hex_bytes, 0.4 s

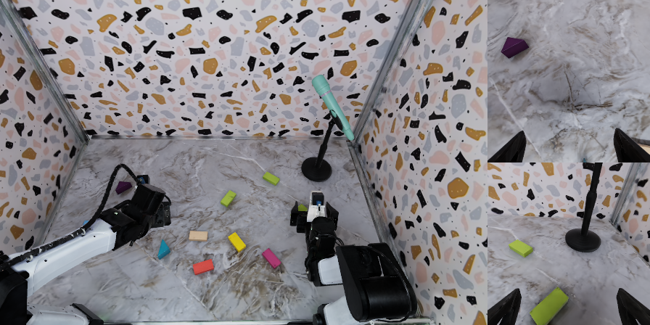R 238 790 484, 10 25 96, 99 -9 -8, 94. L -265 776 450, -13 74 67, 99 3 15, 83. Camera 897, 2 77 64, 100 -3 0

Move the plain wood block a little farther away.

80080080080080080000071EA528377765218AB1DD
